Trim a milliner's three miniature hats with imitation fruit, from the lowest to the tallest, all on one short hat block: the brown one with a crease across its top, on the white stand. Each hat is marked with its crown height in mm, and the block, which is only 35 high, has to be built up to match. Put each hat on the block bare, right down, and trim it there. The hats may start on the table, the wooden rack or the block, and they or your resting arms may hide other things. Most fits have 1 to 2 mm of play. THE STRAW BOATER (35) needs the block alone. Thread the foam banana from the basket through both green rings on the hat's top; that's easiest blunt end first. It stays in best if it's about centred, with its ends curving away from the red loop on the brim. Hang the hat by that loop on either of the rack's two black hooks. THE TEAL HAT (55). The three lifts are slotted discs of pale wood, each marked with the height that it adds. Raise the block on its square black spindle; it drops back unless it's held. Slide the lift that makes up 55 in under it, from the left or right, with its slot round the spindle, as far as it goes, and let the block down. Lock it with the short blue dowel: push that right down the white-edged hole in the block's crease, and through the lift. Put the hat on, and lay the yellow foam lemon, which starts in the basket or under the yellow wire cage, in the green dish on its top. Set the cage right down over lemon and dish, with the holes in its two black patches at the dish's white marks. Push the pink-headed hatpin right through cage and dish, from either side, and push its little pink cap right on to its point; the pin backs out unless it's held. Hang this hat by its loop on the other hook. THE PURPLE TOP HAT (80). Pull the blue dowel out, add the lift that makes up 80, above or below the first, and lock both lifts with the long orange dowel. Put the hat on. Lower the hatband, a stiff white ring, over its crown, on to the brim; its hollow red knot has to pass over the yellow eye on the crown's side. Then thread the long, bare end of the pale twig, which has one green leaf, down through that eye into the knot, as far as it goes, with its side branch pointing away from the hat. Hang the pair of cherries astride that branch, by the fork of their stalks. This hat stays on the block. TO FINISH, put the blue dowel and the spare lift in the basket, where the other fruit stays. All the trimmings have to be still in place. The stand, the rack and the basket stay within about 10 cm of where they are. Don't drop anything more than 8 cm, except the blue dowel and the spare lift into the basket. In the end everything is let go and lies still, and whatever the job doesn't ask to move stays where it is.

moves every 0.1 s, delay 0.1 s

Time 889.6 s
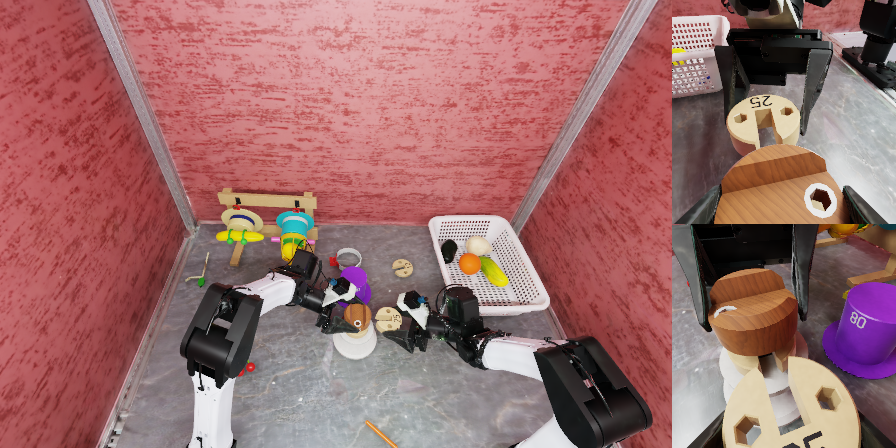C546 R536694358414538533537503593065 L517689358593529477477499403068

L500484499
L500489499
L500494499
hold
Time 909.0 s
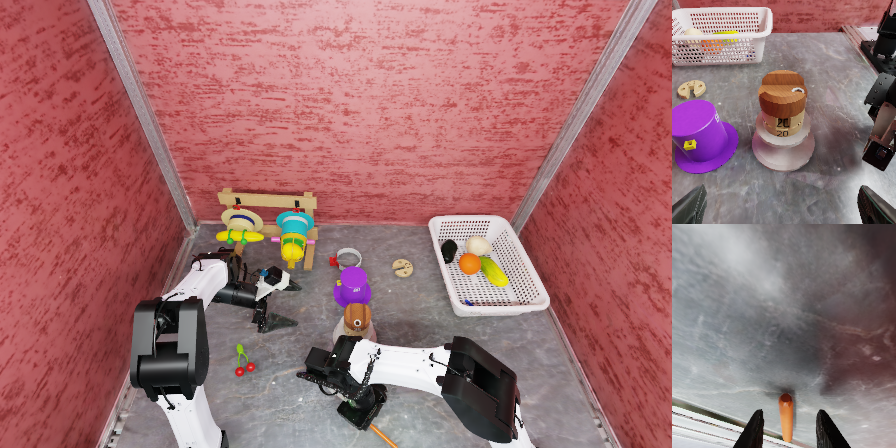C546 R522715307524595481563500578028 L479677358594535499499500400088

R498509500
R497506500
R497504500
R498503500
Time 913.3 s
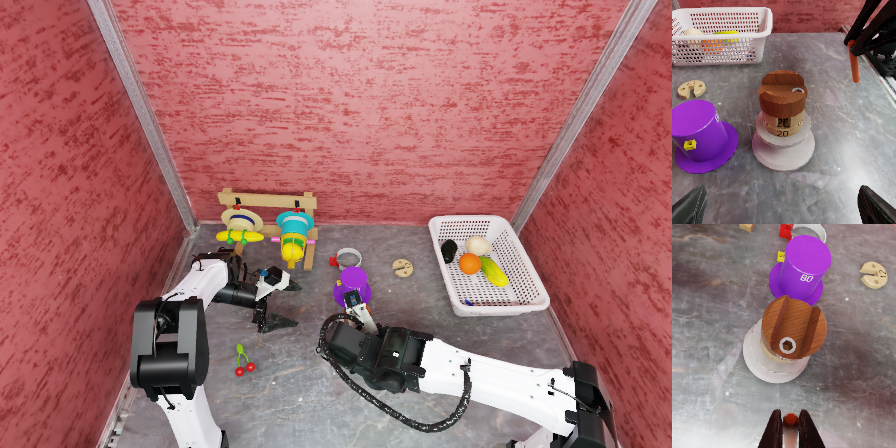C546 R517670339496571570594480526008 L479676358594535499499500400088

R498453531531514519492
R499458530530514519492
R499461529530514519492
R500465525526512518492
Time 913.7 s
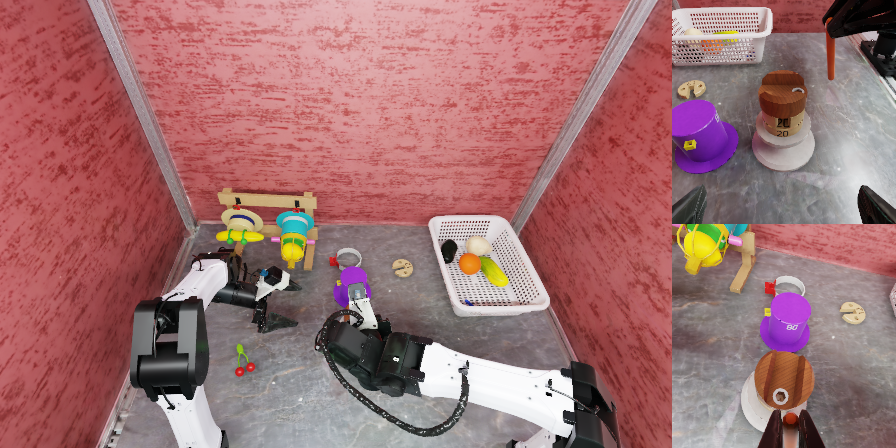C546 R516665347497553585598485513008 L479676358594535499499500400088

R501468521523510516492
R502476515518508513492
R502482511514506511492
R503486508510505509492
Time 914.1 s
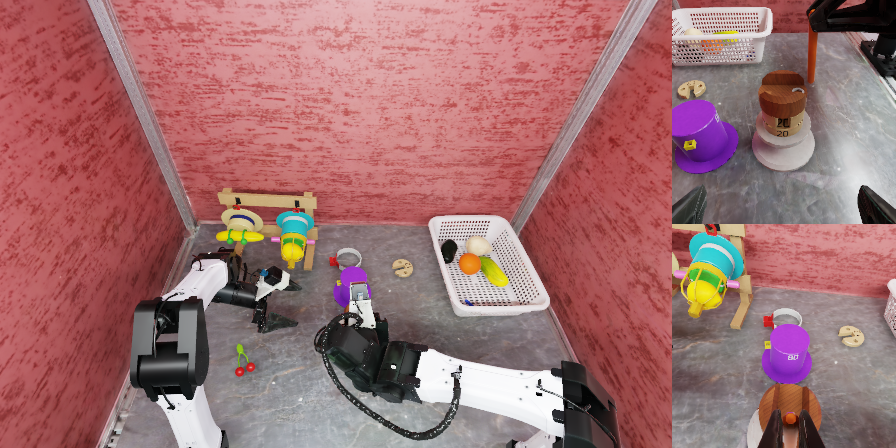C546 R514663351498539592599492506008 L479676358594535499499500400088

R503486507508505508492
R504488506507505507492
R504492505506504506492
R505497505506504505492
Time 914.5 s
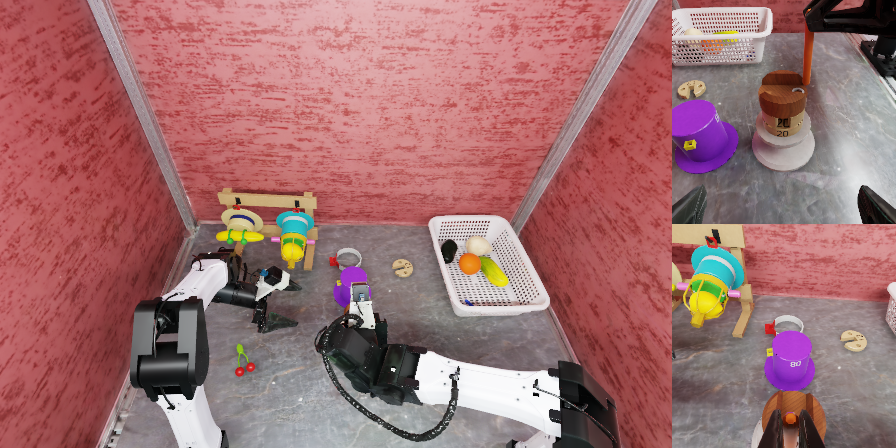C546 R514663351498536593600495504008 L479676358594535499499500400088

R504498505505504504492
R504494505505504505492
R503490505505504505492
R504488504505504505492
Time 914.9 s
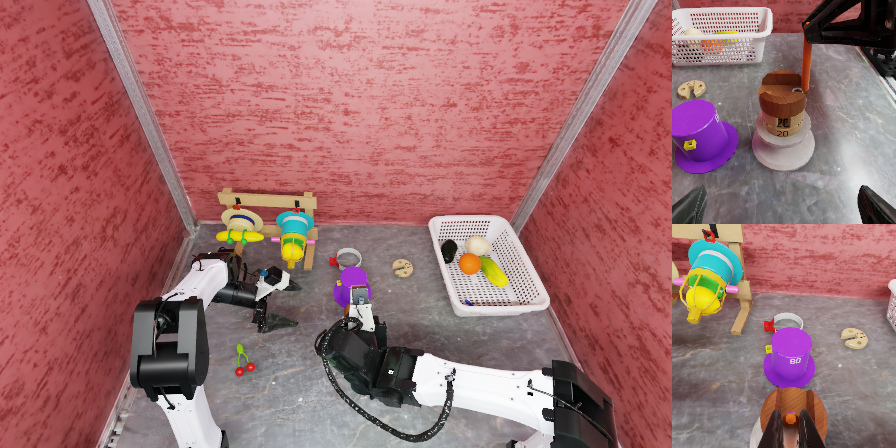C546 R514666351498536593600494504008 L479676358594535499499500400088

R505488504505503505492
R504488504505503505492
R504489504505503505492
R504488504505503504492
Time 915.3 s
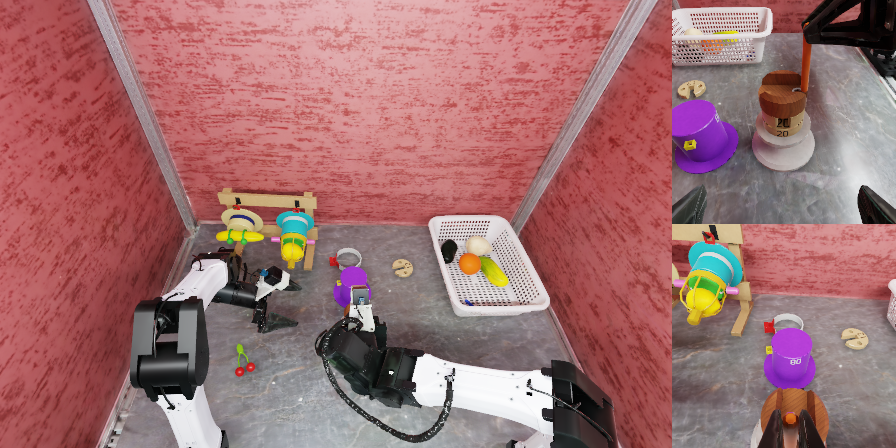C546 R514666352498535594600495503008 L479676358594535499499500400088

R504489503504503503492
R504492502502502502492
R503494501
R502495500
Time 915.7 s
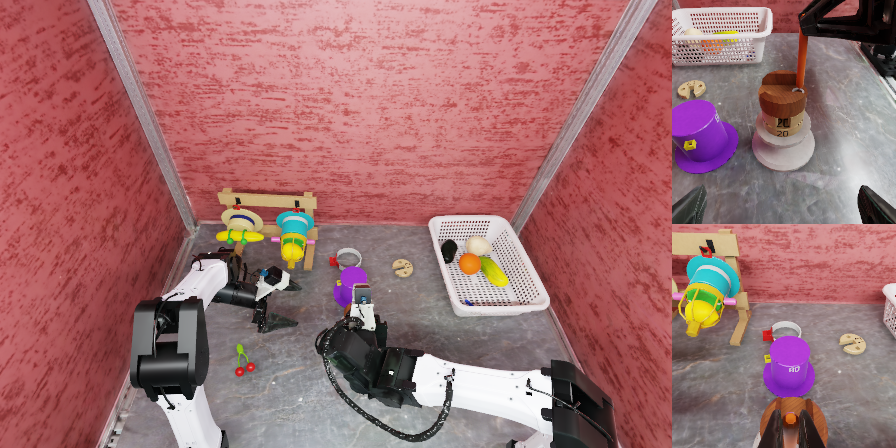C546 R515664352500532595600497501008 L479676358594535499499500400088

R501496500
R500498499
hold
hold
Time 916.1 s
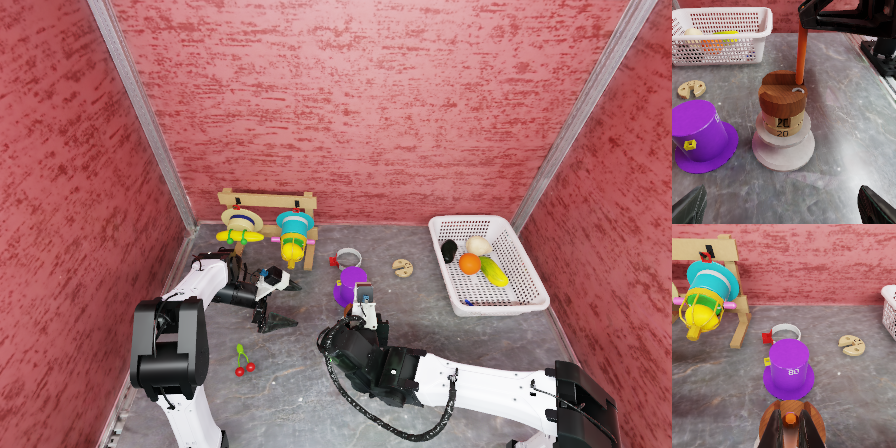C546 R515663353500531595600499500008 L479676358594535499499500400088

hold
R500502500
R500503500500501500492
R500504500
R500505500
R500507500500502500492
R501508500
R501509500499503500492
R500511500499503499492
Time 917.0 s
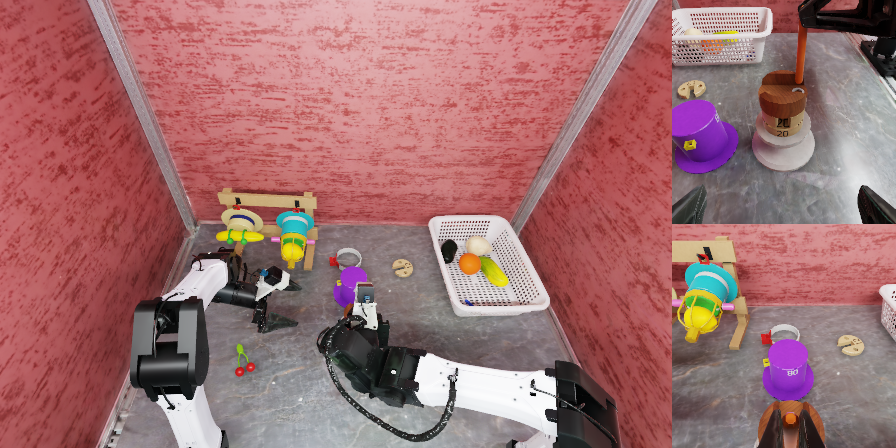C546 R516663353501531595600500499008 L479676358594535499499500400088

R499511500
R498509500
R497508500
R496507500
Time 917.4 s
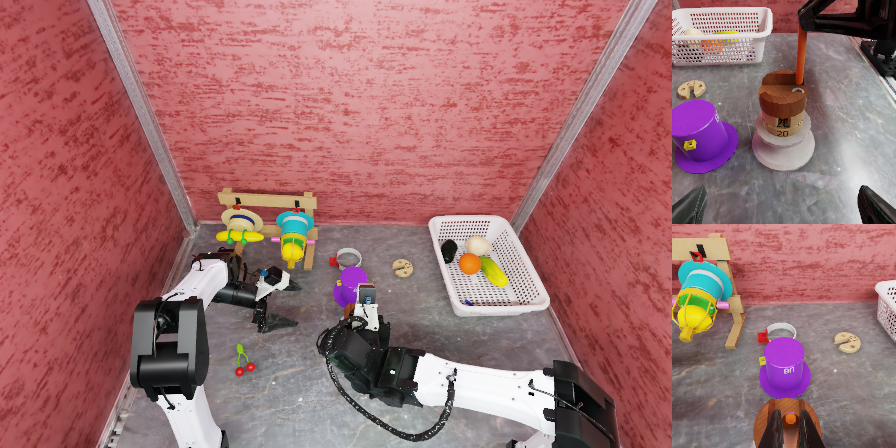C546 R517664352503531595600500497008 L479676358594535499499500400088

R496507500
R496505500
R498502501
hold
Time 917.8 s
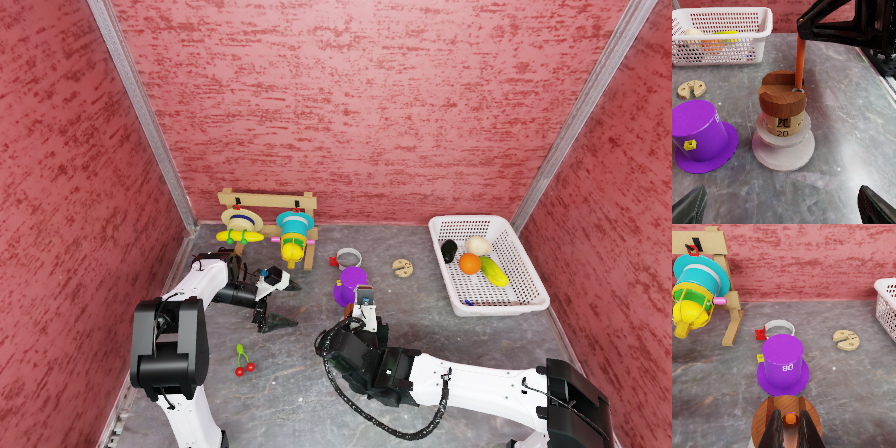C546 R516666353504532595600498496008 L479676358594535499499500400088

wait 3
R499500500501500501492
R498500499
hold
hold
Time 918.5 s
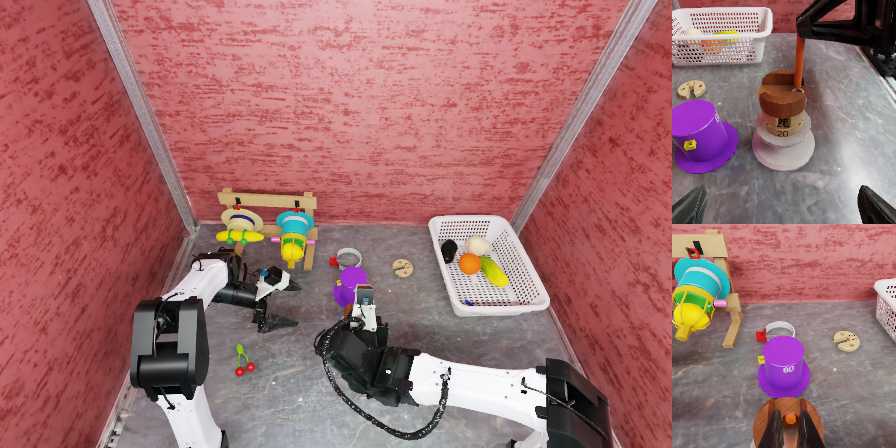C546 R516665353504531595600499496008 L479676358594535499499500400088

hold
hold
hold
hold
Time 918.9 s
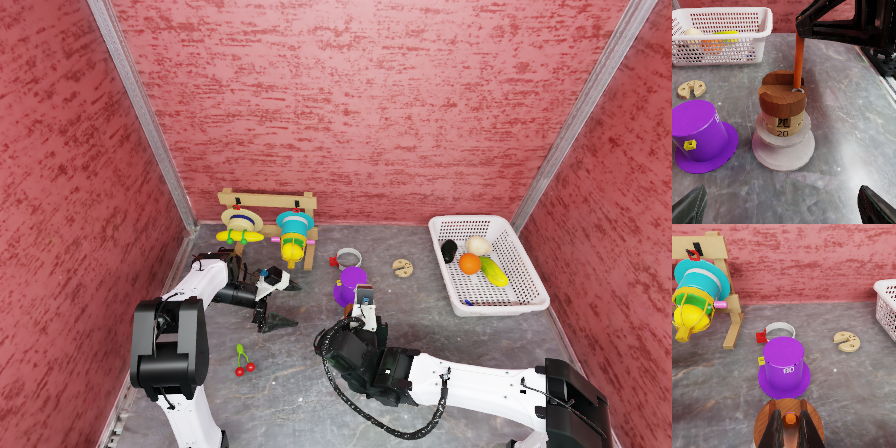C546 R516665353504531595600499496008 L479676358594535499499500400088

hold
hold
R500502499
R500502499
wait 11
R500501500
R500502500
R500503500500499501492
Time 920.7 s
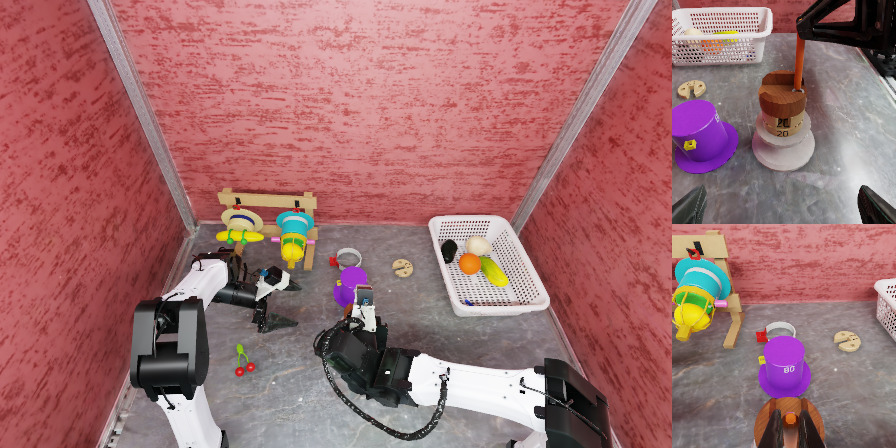C546 R516666353504531595600499496008 L479676358594535499499500400088

R500503500
R499503500
R499502500
R499502500
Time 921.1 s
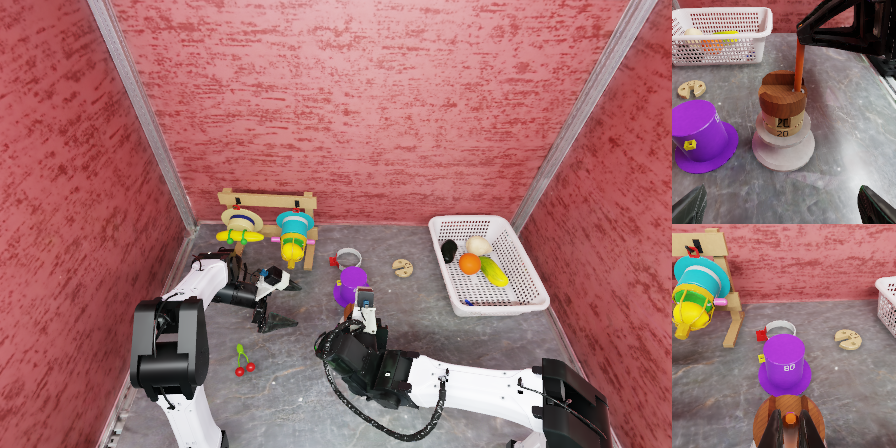C546 R516667353504531595600500496008 L479676358594535499499500400088

R499503500
R499503500
R499504500
R500504500
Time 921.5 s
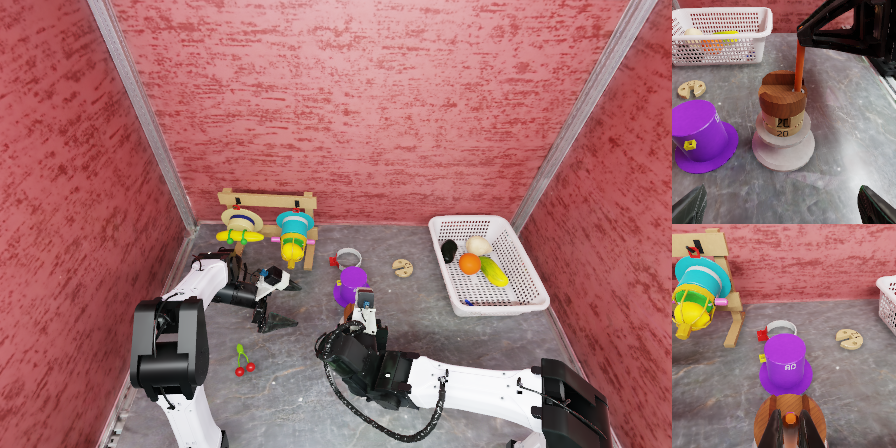C546 R516667353504530595600501496008 L479676358594535499499500400088

R499503500
R499502500
hold
hold
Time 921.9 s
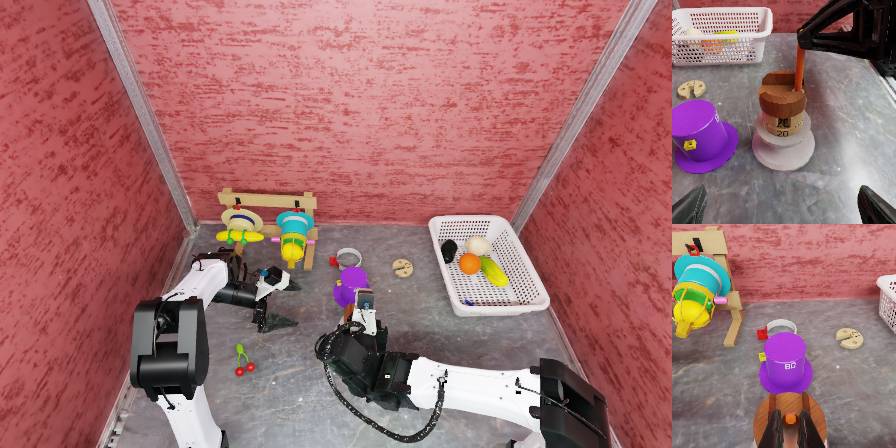C546 R516668353503530595600500496008 L479676358594535499499500400088

hold
R499503500
R499506499499499499492
R499509498
R498511498
R499513499
R499514499
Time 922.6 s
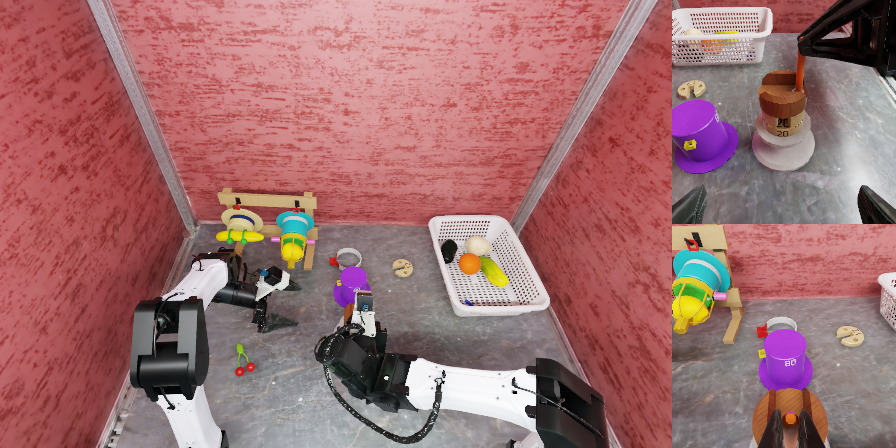C546 R516670352503531595600500497008 L479676358594535499499500400088

R499514499
R499514499
R499514499
R499514499
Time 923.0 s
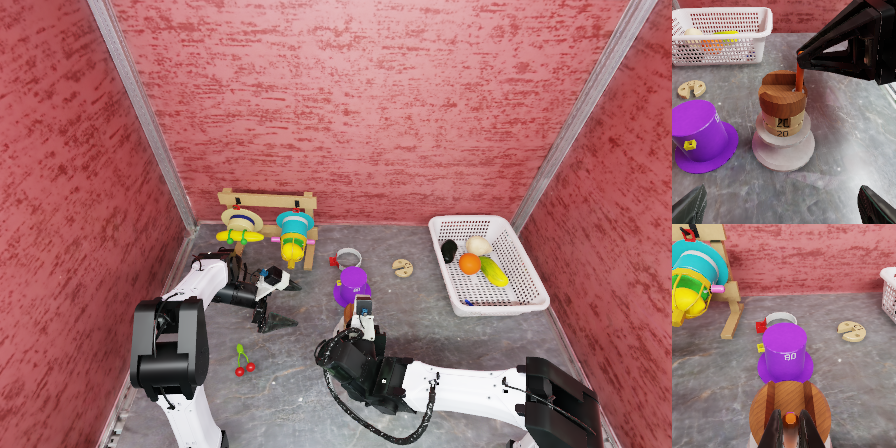C546 R516674352503531595600500496008 L479676358594535499499500400088

R499514499
R499514499
R499513499
R499512499
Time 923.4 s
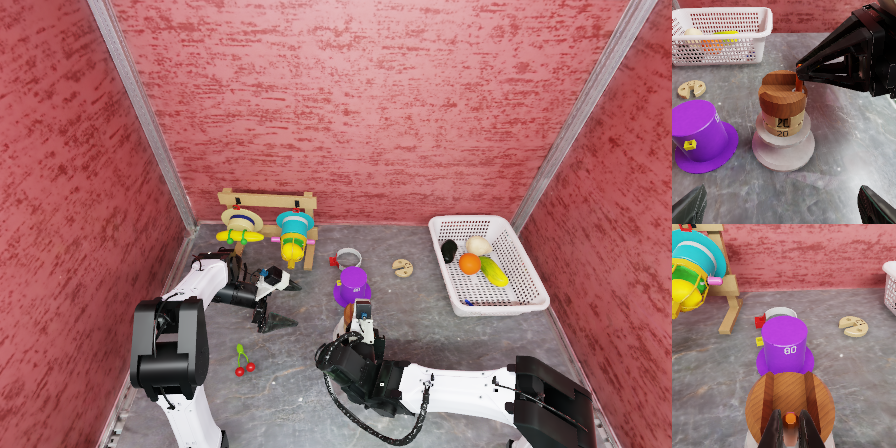C546 R516679352503531595600500496008 L479676358594535499499500400088

R499510499
R499510499
R499510499
R499510499
